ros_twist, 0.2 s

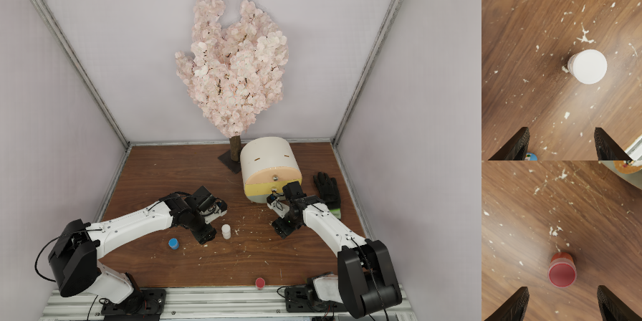R 240 -225 61, 19 16 -97, 63 -78 -1, 66. L 213 67 92, 13 -21 -97, -81 -59 2, 66. Camera -121 -76 890, 64 2 -77, -1 -100 -3

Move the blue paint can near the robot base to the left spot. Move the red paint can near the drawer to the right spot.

right_twist: {linear: {x: 0.001, y: 0.012, z: -0.001}, angular: {x: -0.01, y: -0.01, z: 0.05}}
right_gripper: {position: 0.066}
left_twist: {linear: {x: -0.023, y: 0.145, z: -0.031}, angular: {x: -0.01, y: -0.01, z: 0.45}}
left_gripper: {position: 0.066}
